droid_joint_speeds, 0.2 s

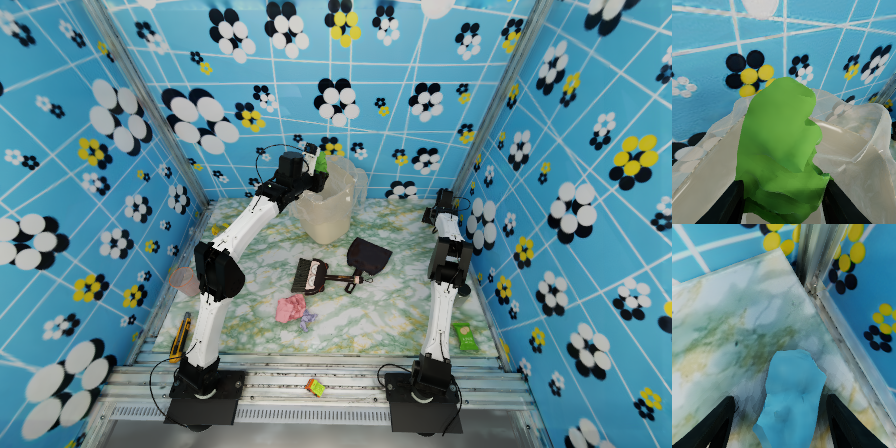R joints -15 156 136 -30 5 7, 637 -498 16, 58 -27 -77, -42 -91 0, 72. L joints -26 133 136 -24 0 -1, 595 3 308, 83 -42 -36, -45 -89 1, 57. Camera -116 -71 874, 65 2 -76, 2 -100 -1

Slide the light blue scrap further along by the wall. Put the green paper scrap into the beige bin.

[0.00, 0.00, 0.00, 0.00, 0.00, 0.00, 0.23, 0.00, -0.02, -0.02, -0.02, 0.00, -0.01, 0.07]
